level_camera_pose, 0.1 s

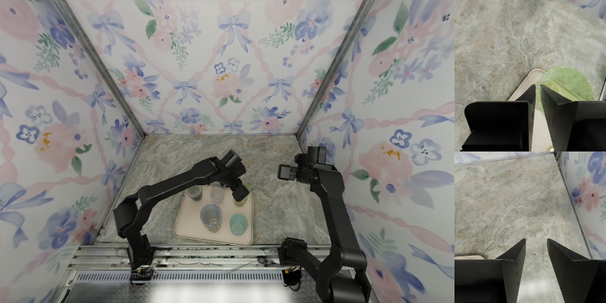R 313 583 339, 11 83 55, 98 -1 -18, 29. L 55 626 316, 51 83 21, 49 -8 -87, 5. Camera 795, 0 78 63, 100 0 0
R578646335511583555598499482029 L514657329551583521549492413005

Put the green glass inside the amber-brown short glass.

R578646335511583555598499481028 L513657329552583521549492413000
